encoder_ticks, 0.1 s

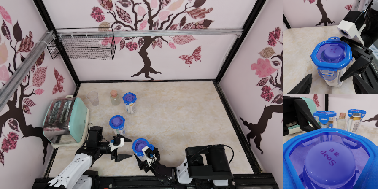R joints 86 112 25 74 47 8, 148 59 85, 78 61 -17, 62 -78 3, 76. L joints -9 55 13 -5 72 50, 148 120 132, 6 -97 -23, -100 -4 -8, 72. Camera -124 55 875, 64 0 -77, -2 -100 -1
3028,3325,2330,2886,2581,2145,76,1948,2675,2195,1987,2869,2620,72

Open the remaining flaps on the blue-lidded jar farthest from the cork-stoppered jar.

3043,3304,2326,2879,2597,2148,64,1934,2707,2208,1995,2870,2611,72
